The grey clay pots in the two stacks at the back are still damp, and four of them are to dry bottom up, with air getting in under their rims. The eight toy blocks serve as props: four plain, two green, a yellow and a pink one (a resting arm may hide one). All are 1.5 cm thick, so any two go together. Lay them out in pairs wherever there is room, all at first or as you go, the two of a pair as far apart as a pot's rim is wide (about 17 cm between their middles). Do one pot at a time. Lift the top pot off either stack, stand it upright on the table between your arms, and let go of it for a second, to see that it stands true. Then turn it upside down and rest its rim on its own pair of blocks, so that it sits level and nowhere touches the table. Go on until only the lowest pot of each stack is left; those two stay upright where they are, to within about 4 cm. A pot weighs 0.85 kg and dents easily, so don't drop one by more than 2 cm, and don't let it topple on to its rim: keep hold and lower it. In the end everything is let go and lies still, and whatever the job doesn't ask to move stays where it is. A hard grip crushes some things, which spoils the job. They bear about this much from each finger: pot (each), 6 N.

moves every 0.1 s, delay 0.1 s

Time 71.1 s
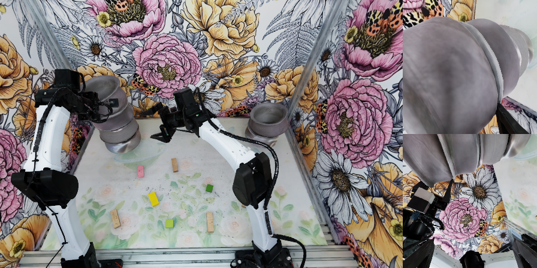C549 R450636381406534508530589465093 L398638405502575566512565425059

L501502500
L501502500
L503502501
L505502501
L506501501
L505500501
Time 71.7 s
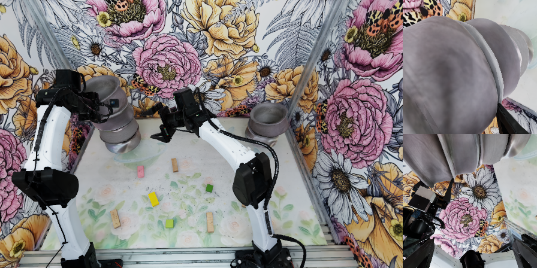C549 R450636381406534508530589465093 L398639406502576565511565425059

L505500501
L504500500
L503500500
L503500500
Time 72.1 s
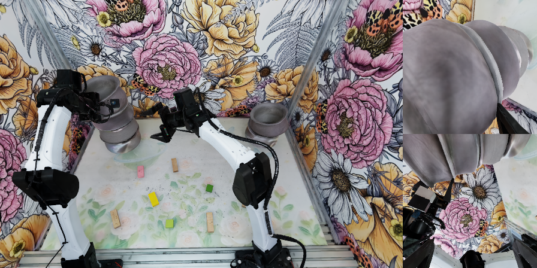C549 R450636381406534508530589465093 L399639406502576565511565424059

L503500500
L503500500
L502500500
L502500500
L502500500
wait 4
L501500500500500500495
L501500500500500500495
hold
hold
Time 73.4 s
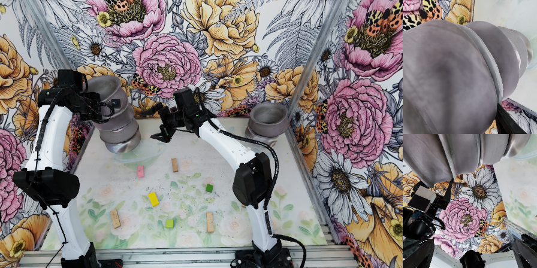C549 R450636381406534508530589465093 L399639406502576565511564424056

hold
L498499501
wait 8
L500499500501500500495
L500499500501500500495
L500499501501500500495
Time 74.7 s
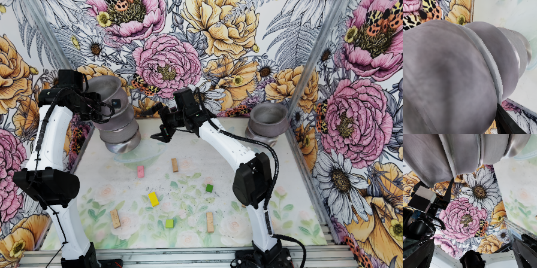C549 R450636381406534508530589465093 L400639405502576565511564424055

L500499501501500501507
hold
L499493505504500501500
L498486509508500501500
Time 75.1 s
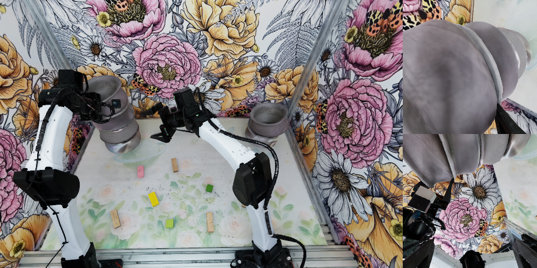C549 R450636381406534508530589465093 L400639405502576565511564424055

L499482511510500501500
L499478513512501501500
L499475514514501501500
L499471515516501501500
L500466515517501502500
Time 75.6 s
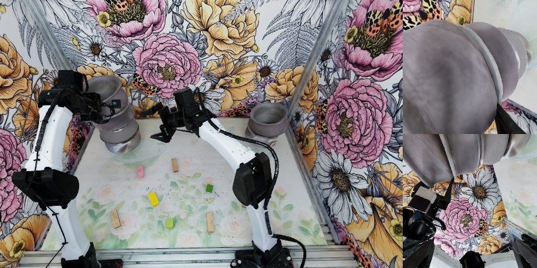C549 R450636381406534508530589465093 L400639405502576565511565425055

L500462514517501502500
L500457514519501502500
L499451514520500502500
L500446513522501502500
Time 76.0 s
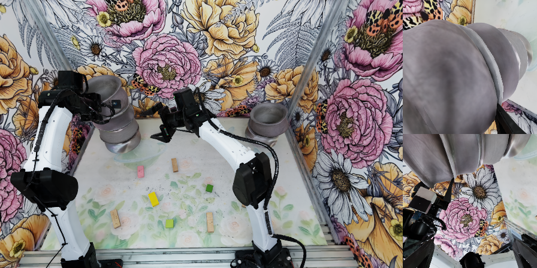C549 R450636381406534508530589465093 L400639405503575566511565425055

L499441513524501502500
L499435513525500503500
L500430512527501503500
L500426511528501503500
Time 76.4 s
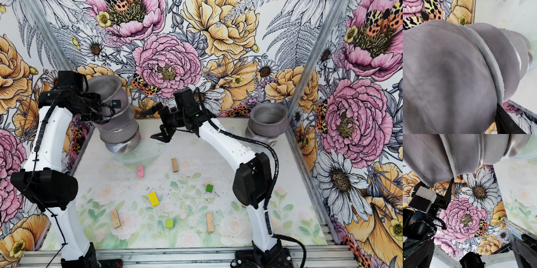C549 R450636381406534508530589465093 L400639406503575566511566425055

L499421511529501503500
L500421511529501503500
L500421511529501503500
L500421511529501503500
L500421511529501503500
L500421511529501503500
L500423511529501503500
L500427510528500502500
L500435509525500502500
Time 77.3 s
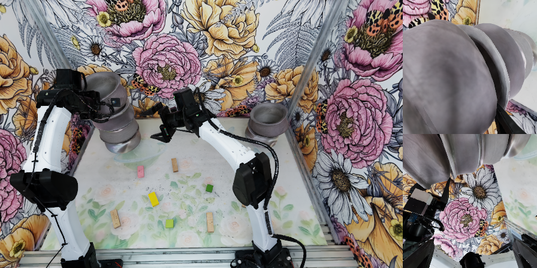C549 R450636381406534508530589465093 L400635406502572570510569428055

L500446509521500502500
L499462512516500501500
L499480514511500501500
L499495515506500500500
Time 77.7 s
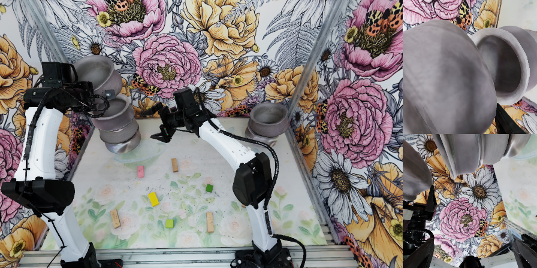C549 R450636381406534508530589465093 L400620405502560580509580440055

L499502514504500500500
L499502513503500500500
L499502513503500500500
L499500513504500500500
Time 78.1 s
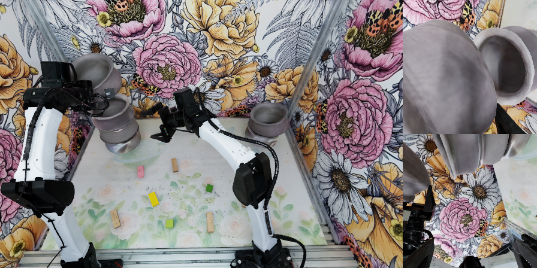C549 R450636381406534508530589465093 L400620405501559581509580441055

L499500513504500500500
R522515500492506496500 L513501503501502504500
R543531500484512492500 L526500494499504508500
R562542501477518488500 L543495486500508509500
